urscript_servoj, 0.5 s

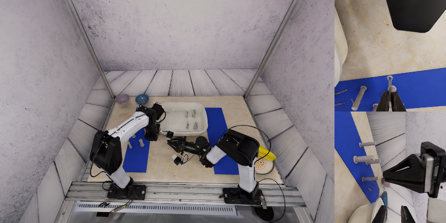R joints 49 114 33 81 -27 -83, 239 79 134, 26 96 0, 10 -3 99, 15. L joints -26 93 75 -69 1 74, 267 169 124, 5 -5 -100, -98 17 -5, 2. Camera -157 50 862, 65 6 -76, 4 -100 -4
servoj([0.8506, 1.9861, 0.5686, 1.4224, -0.4745, -1.4461]) # right
rq_move(210) # right
servoj([-0.4596, 1.6212, 1.3057, -1.1990, 0.0223, 1.2859]) # left
rq_move(248) # left

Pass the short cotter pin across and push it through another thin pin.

servoj([0.8910, 2.0647, 0.6483, 1.3926, -0.4955, -1.5270]) # right
servoj([-0.4635, 1.5627, 1.2927, -1.2840, 0.0664, 1.2833]) # left
rq_move(255) # left
